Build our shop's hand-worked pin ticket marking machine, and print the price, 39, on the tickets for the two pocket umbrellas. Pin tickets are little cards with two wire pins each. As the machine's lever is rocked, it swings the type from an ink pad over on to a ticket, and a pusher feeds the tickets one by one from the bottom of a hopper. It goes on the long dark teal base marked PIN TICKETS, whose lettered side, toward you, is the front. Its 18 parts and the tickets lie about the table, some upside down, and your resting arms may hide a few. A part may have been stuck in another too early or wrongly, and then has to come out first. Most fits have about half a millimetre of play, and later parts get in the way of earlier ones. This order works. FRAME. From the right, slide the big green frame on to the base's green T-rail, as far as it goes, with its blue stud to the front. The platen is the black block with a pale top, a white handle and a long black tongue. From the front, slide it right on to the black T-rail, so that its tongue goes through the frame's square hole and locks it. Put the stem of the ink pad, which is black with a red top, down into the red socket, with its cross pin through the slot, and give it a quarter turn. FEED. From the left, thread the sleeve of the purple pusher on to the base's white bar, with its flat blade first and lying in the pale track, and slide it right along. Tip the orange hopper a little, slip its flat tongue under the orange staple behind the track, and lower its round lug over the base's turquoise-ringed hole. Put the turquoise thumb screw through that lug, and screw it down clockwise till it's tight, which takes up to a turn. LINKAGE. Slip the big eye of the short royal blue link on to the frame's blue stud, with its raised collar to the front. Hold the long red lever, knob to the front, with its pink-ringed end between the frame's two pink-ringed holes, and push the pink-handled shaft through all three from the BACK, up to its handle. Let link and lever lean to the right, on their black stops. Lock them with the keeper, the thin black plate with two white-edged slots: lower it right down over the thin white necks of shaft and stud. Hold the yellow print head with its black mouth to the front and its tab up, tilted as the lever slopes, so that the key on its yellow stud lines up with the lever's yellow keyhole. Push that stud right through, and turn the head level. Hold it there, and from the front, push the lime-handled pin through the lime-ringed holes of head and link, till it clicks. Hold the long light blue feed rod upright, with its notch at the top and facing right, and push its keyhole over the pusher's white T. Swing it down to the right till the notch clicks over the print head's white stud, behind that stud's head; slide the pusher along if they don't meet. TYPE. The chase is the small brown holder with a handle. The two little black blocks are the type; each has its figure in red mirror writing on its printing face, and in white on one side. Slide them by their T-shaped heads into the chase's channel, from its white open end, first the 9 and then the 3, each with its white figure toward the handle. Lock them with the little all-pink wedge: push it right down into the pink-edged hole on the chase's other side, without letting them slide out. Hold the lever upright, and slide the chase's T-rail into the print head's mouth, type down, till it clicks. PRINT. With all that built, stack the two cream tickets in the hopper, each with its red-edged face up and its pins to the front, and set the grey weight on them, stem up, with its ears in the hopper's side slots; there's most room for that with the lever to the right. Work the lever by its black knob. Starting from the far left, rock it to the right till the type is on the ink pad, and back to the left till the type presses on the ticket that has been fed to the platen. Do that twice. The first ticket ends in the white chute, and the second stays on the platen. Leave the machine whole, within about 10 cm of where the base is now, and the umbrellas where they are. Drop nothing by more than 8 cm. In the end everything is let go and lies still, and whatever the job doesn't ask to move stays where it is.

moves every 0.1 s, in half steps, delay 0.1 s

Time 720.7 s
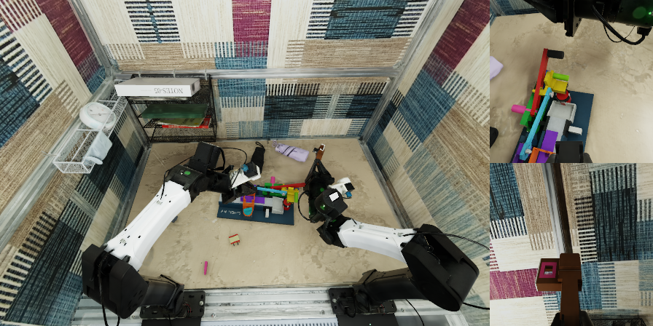C550 R555647372511488599485598514012 L501647346583553517513511402014

R419500463499474498500 L473410478502498453500
R421502459499474498500 L469412479507496452500
R423502455499474498500 L466414479509496455500
R426502455500476497500 L466418479512496458500
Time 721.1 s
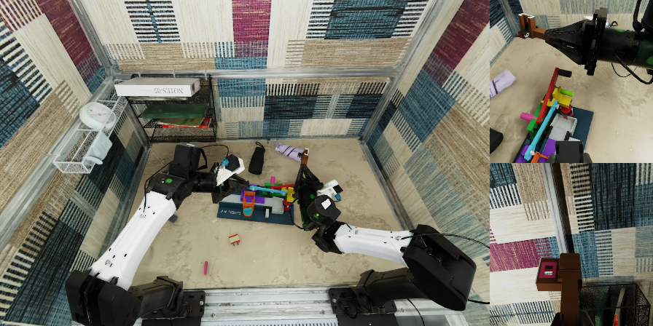C550 R542647366497488599483598511012 L493638345590537524523506403014

R427502451500474497500 L489434481514500464500
R428502449500474497500 L513456481514502470500
R432504447500476497500 L525472484511504475500
R431504443500474497500 L538482489510506481500
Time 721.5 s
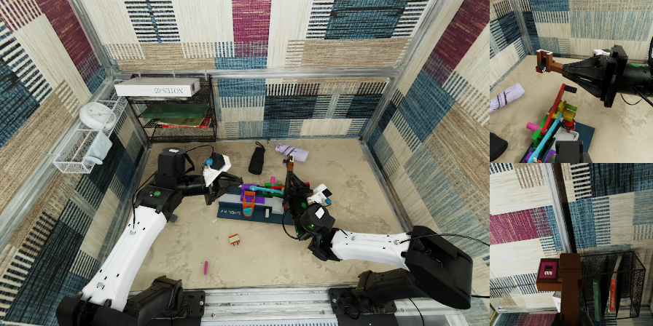C550 R530646358482488598481598509012 L491634344592526528528503404014

R433504439500474497500 L548484491511508485500
R437506441499476496500 L549488493514506488500
R439506437499476496500 L540492498512504490500
R446506439499476496500 L529494504512500492500
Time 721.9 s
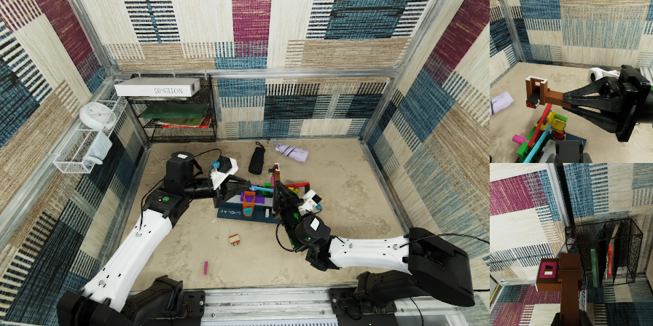C550 R519646348469487594479598506012 L498635342595522524524502403014

R449506443500478494500 L522492505510500494500
R469508463500486494500 L515488503510500494500
R476508468500488494500 L510488499510500494500
R477508470500490494500 L507488499510500494500
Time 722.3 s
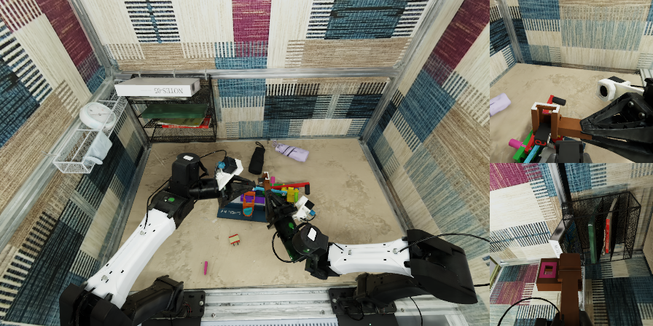C550 R513646342460487591479598504012 L500636342595522524524502403014

R474508467500488494500 L507488496510502494500
R477508470500490494500 L507486496510502494500
R485508479500492494500 L507486496512502495500
R487506482500494494500 L506486498512502495500
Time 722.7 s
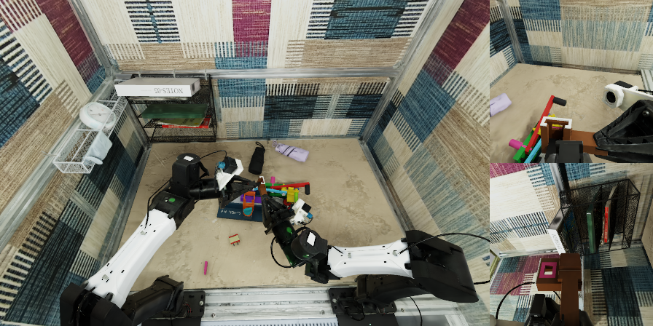C550 R510646338456487589479598503012 L500636342595522524524502403014

R487506482500494494500 L503484497510500497500
R486506478500492494500 L502486499507500496500
R486506478500492494500 L500488497
R488506479500494494500 L499494498
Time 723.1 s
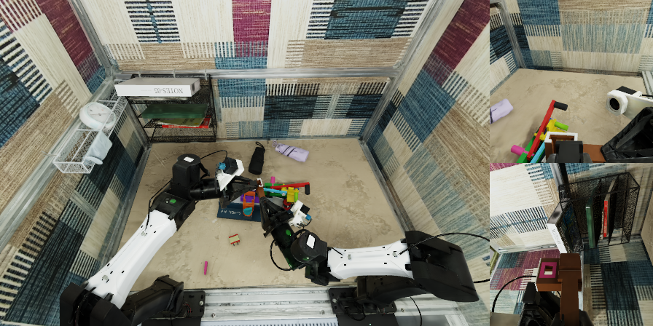C550 R508646336453487588479598503012 L501634342595519525524506403014

R490506485500494494500
R492506488500496494500
R496506493
R496506493
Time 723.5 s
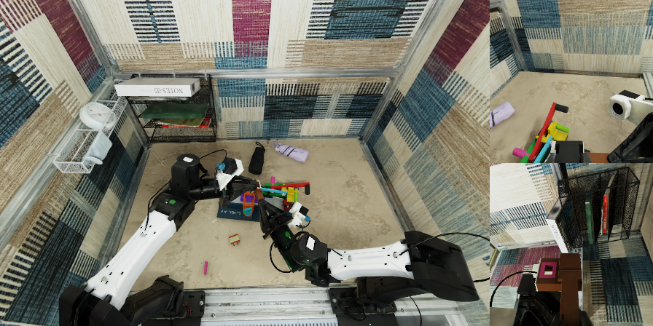C550 R508646334452487587479598502012 L501634342595518525524506403014

R496506493
R496506493
R496506493
R498506494
R500504497
hold
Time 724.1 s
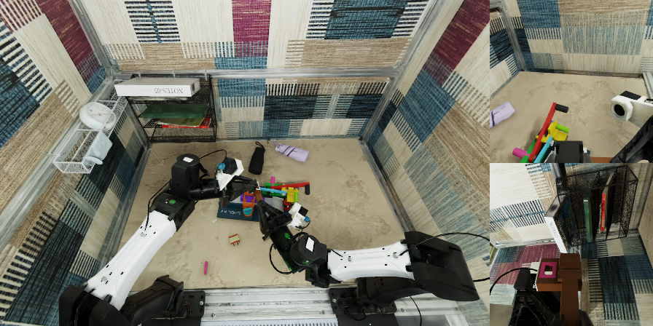C550 R507647334451488586480598502012 L501634342595518525524506403014

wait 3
L504502502
L508504504502500499500
L510508505
L510510505
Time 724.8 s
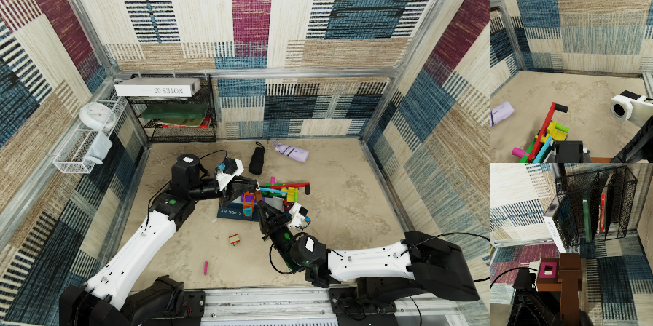C550 R507647334451488586481598502012 L501635342595519524524505403014

L506508508
L506506510
L503504510
L503500510
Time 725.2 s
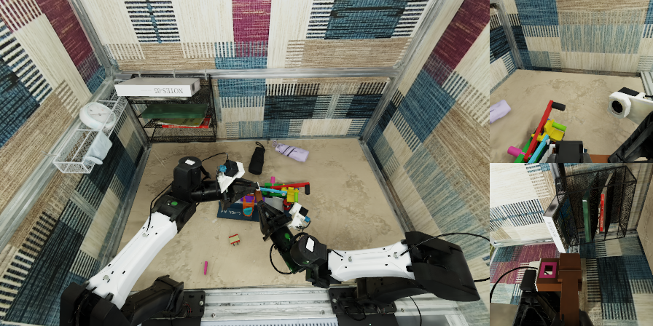C550 R507647333451489586481598502012 L502637341595519524523505403014

L503498510
L503496510
L503498510
L503498510
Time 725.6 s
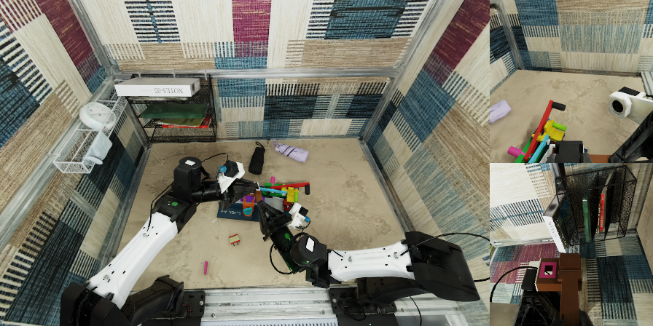C550 R507647333451488586481598502012 L502637342595518524523505403014

L504498507
L502500506
hold
hold
